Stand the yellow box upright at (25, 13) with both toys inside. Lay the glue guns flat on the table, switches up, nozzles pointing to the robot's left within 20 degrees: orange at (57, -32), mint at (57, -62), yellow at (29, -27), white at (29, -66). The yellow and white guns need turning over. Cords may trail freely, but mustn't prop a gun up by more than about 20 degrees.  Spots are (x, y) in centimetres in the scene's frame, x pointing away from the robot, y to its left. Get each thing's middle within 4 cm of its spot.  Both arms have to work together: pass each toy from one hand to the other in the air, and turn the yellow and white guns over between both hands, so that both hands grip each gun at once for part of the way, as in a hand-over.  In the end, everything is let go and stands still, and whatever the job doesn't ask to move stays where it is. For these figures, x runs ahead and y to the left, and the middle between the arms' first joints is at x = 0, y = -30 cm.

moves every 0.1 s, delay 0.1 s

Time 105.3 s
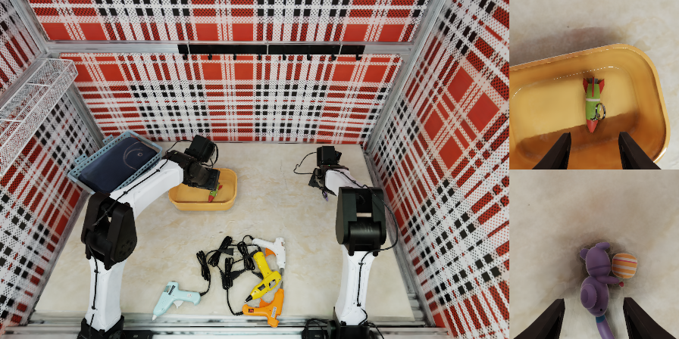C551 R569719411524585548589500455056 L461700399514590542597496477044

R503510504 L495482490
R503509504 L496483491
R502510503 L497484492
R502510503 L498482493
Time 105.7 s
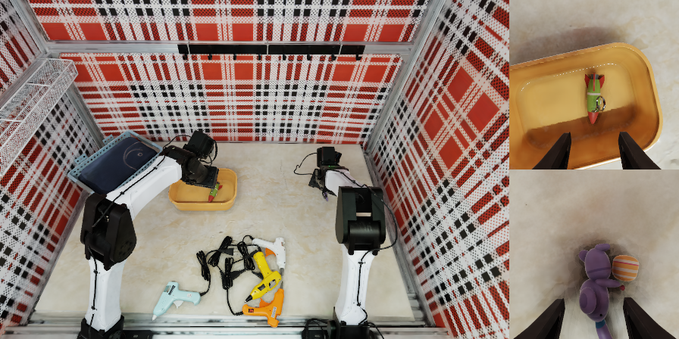C551 R569720411524584548589500455056 L460697397513591540597497477044

R502510503 L498481494
R502510503 L498481495
R502510503 L498483495
R502509502 L498486495
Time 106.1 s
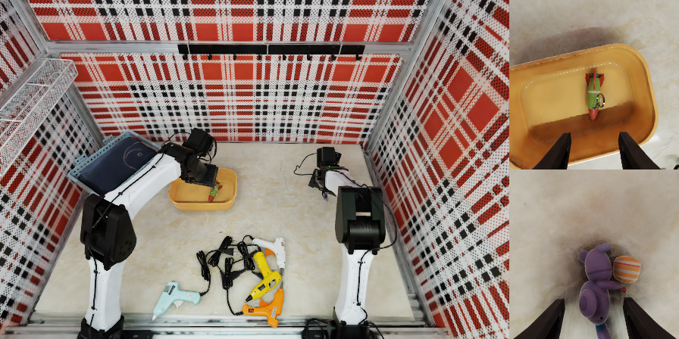C551 R569721412524584548589500455056 L460694397512591540597497477044

R502508503 L499489495
R502507503 L499490495
R502507502 L499490496
R501506502 L499490497
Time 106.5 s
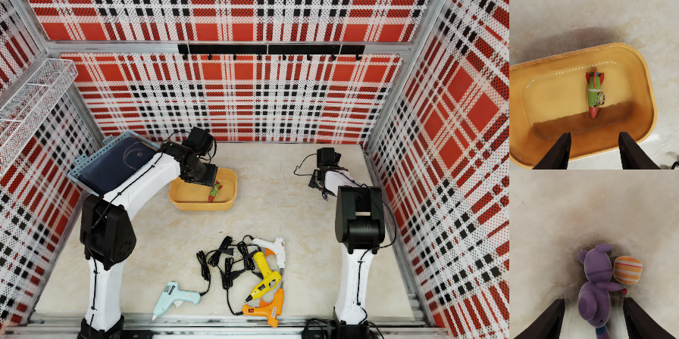C551 R570722412524585548589500455056 L459693396512591539597497477044

R501502503 L500493498
R500500502 L500498499
hold
L500503500
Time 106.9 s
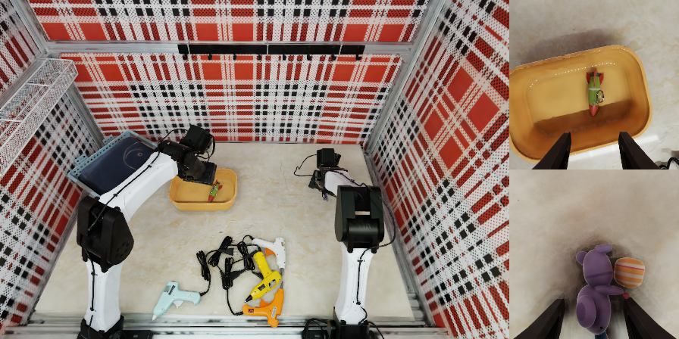C551 R570723412524585548589500455056 L459690396513591540597497477044

L501502500
L501502500
L501502500
L501502500
L501502500
L501502500
L501502500
L500502500
L500502500
L500502500
L500502500
L501502500
L500502500
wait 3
R500500500500499500460
R500500500500499500460 L500502500
R500500500500499500463
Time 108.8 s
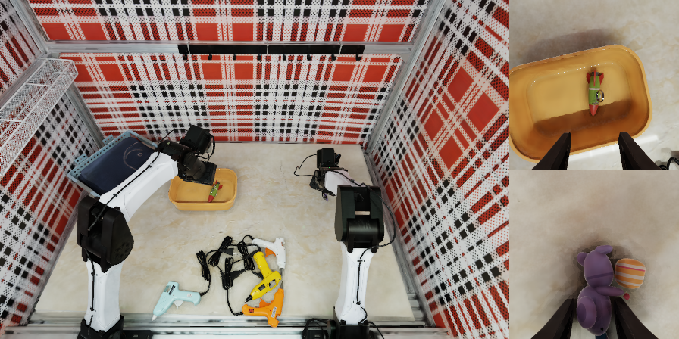C551 R570723412524585548589500455032 L459690396513591540597497477044

R500500500500500500474
R500500500500500500474
R500500500500500500474
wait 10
R500486500 L502500499503504501513
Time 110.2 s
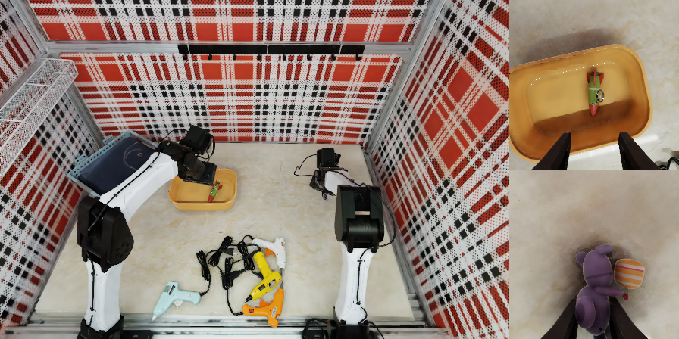C551 R570723412524585548590500455027 L459690396513591540597497477044

R500472500 L503499498506509501513
R493460497500496502490 L505496496509514502508
R485450494501492503490 L508483497513517501500
R483451493502491503490 L510471502515516499500
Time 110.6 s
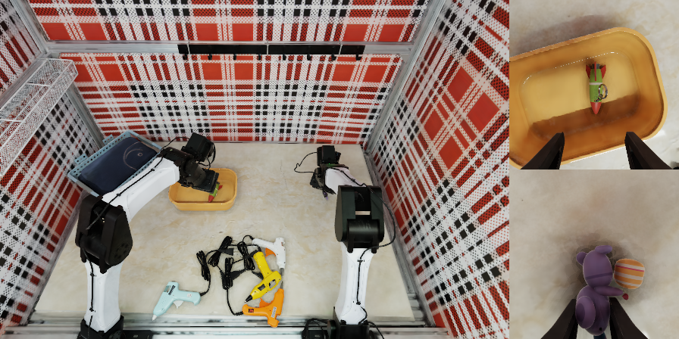C551 R569721411522586545590499457027 L458697393512592538596500471057

R475452490502487505490 L512468503517518499500
R466458488502483506490 L512472502518520500500
R469469489501485505490 L509478500514517500500
R463474486501483506490 L511478500515518501500
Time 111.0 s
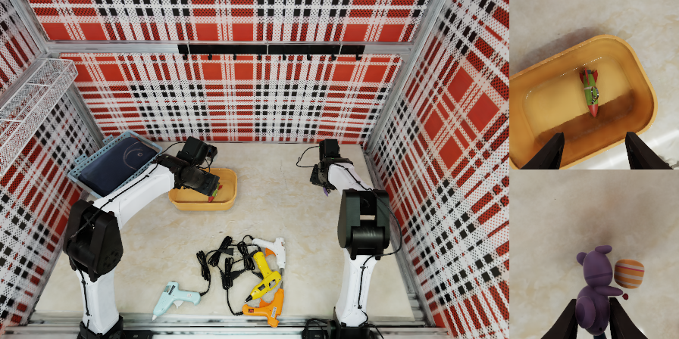C551 R564711409514587547594503467027 L460695392518587545590505456057

R460479481499481506490 L512476502517520500500
R455480476498478507490 L512476499518523501500
R452478476499476508490 L514473499519525501500
R450477475499475509490 L515472500520525501500
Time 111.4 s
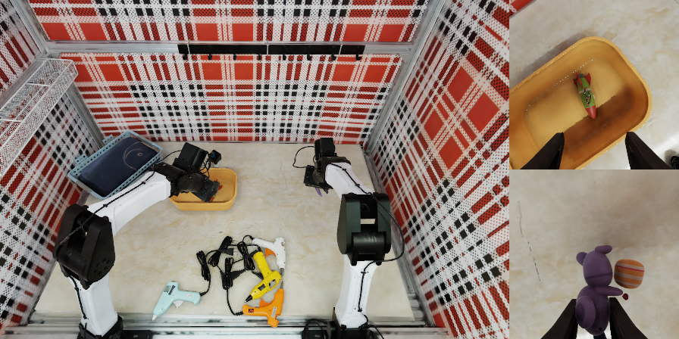C551 R554707405501589545598508483027 L461695390525583549580512441057

R451478475499475509490 L515472499520526500500
R451479474499475509490 L515473499520526500500
R451480472499475509490 L515473499520526500500
R450479471498475509490 L515473499521526500500
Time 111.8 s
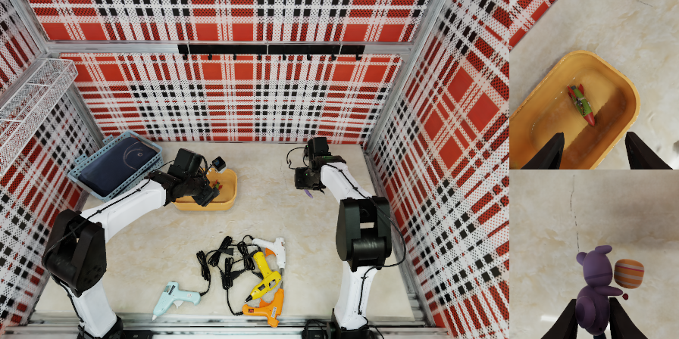C551 R541704399484590541599516505027 L464694388535577553563522426057

R450479471498475510490 L515473498521527501500
R451478471498475510490 L514472498521526501500
R451474474500475511490 L513471498521526500500
R451470475501475511490 L511472498521526500500
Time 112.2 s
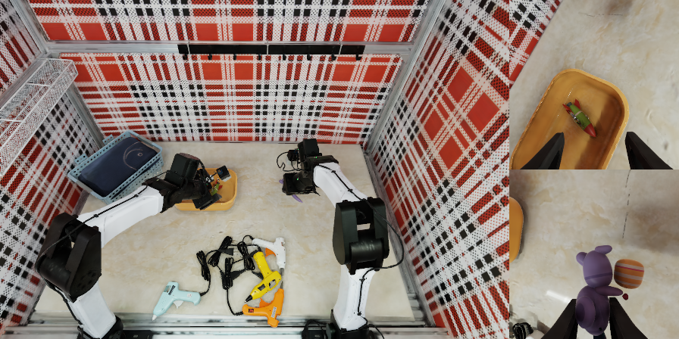C551 R527703392468590530593524526027 L468693386546571552542534416057

R450470475501474511490 L510473498520526500500
R450471474500474511490 L510474497520526500500
R451474473499474511490 L510474496520526500500
R453480472497476511490 L510475494520525500500
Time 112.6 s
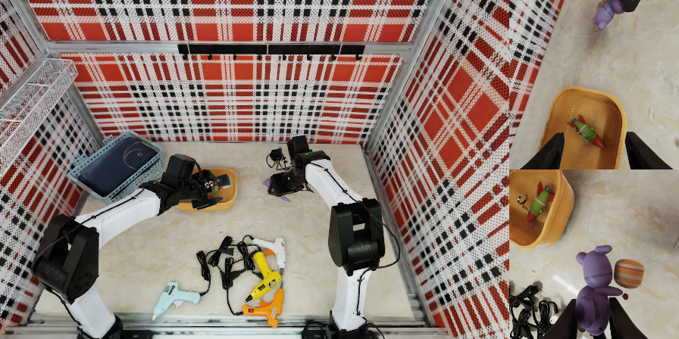C551 R514696387455586522582532547027 L471691385557566549521546414057

R458487473496478510490 L509475494519524500500
R468493476495483508490 L507476496516519499500
R473493479496485507490 L507476496515519499500
R476491482497487506490 L506477496515518499500
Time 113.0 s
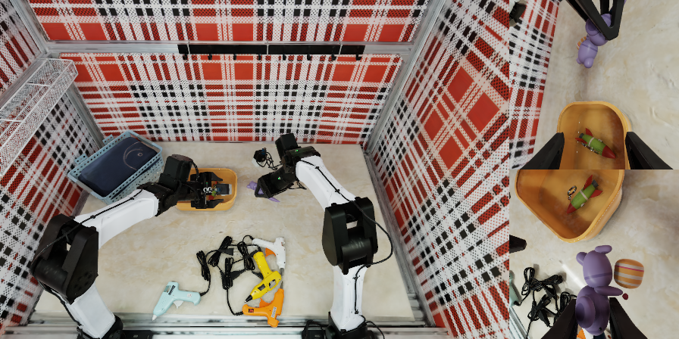C551 R503693381446583510570538561027 L473690383566561544502557418057

R477490484498488506490 L506479496514517499500
R478491484497489506490 L506479495514518499500
R481492485497490505490 L506480495514518499500
R484494487497492505490 L506481496513517499500
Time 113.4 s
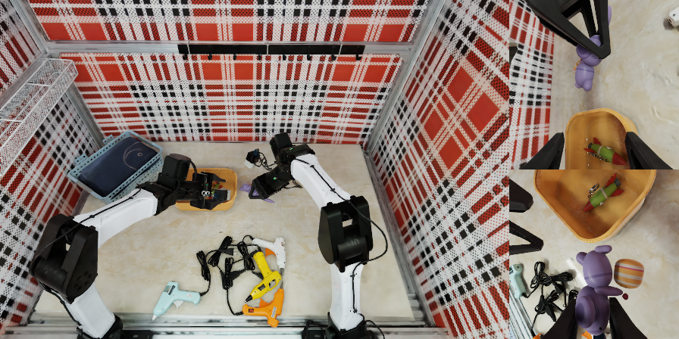C551 R498692379442582504562541567027 L475688381572558539489565425057

R488494488498494504490 L506481496514519500500
R490495490498496504490 L507482496514521500500
R492495492499496503490 L506484497511517500500
R492495492499497503490 L505489496509516500500
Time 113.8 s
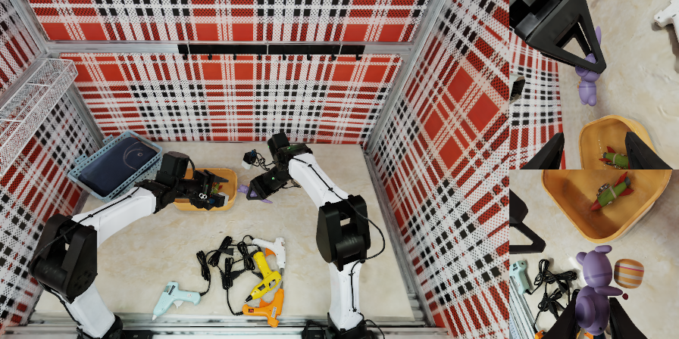C551 R497692378441581501560542568027 L477685380577554534476574437057

R492495492499497503490 L504493494508516501500
R492495493498497503490 L503494496506512500500
R493495493499498503490 L501493498504508500500
R495496496 L500494499501505499500
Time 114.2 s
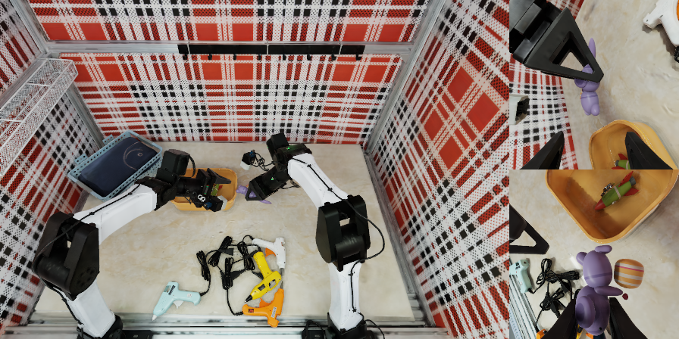C551 R495691377440580500558543569027 L478684379580553528467578446057

R498497498 L500493500500503499500
R500498499 L500493501
L499493501
L499495501
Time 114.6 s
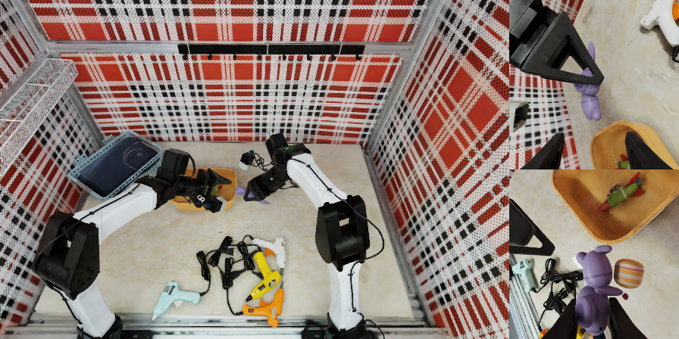C551 R494691376439579498556545569027 L478684378581553526466578448057

L499498500
hold
hold
R501498500
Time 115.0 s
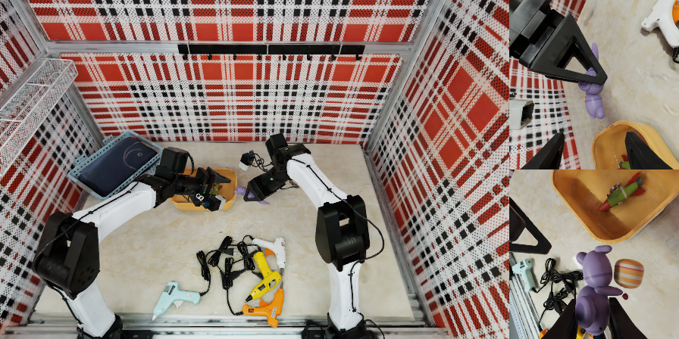C551 R494691376439579498556545569027 L478683378581552525466578447057

R501497500
R501497501
R501497501
R500498501
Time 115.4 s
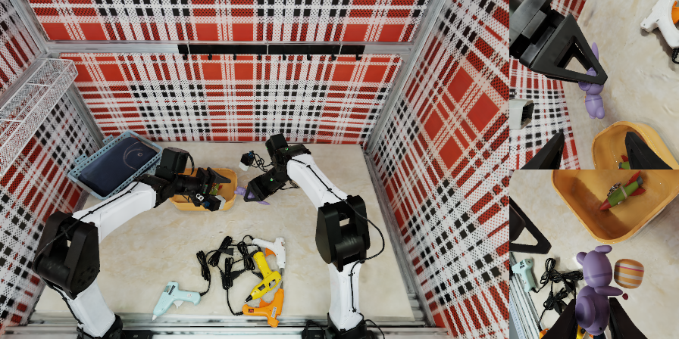C551 R494691376439579498556545569027 L478683378581552525466578447057

hold
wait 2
L509504505
L517509508500500502500
L516508508
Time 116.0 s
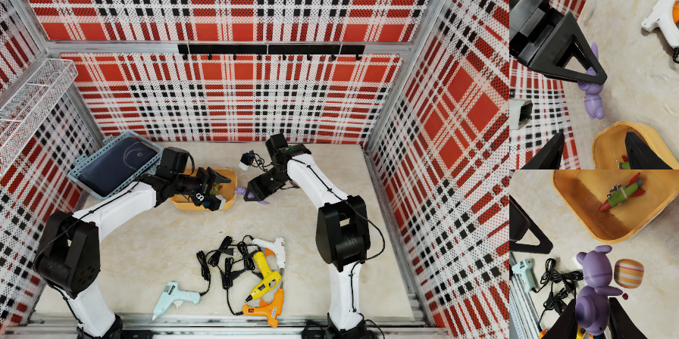C551 R494691376439579499556545569027 L478683379581552525466578447057

L517509506
L517508505
L517508506
L516508507501499501500
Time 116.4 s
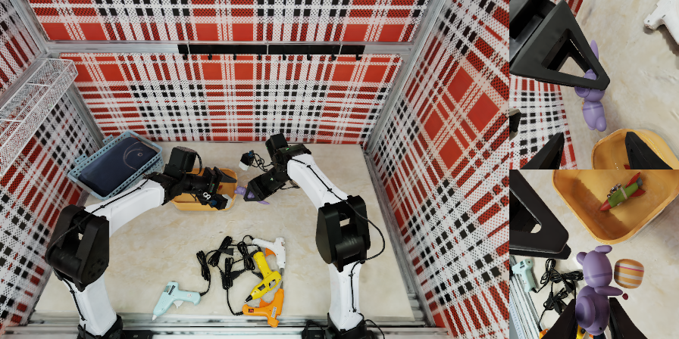C551 R494691376439579499556545569027 L483686381581554524465577447057

L511505505
L510502505
L510502504
L512503504
